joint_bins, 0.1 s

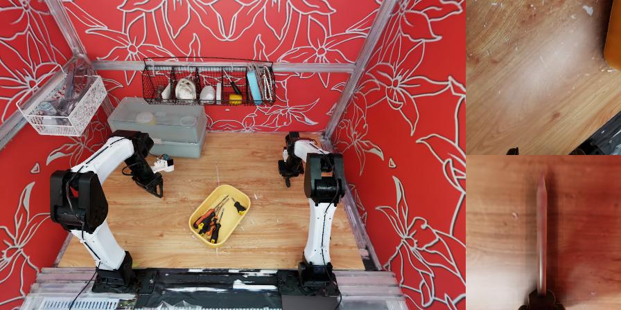R joints 2 126 94 -51 0 0, 443 -306 16, 12 -1 -99, 0 -100 1, 15. L joints -5 101 84 -83 17 32, 272 234 135, -21 -27 -94, -55 -76 34, 35. Camera -158 -47 850, 66 0 -75, 1 -100 1

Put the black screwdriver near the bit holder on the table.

128 128 129 127 128 128 0 128 128 128 128 128 128 95
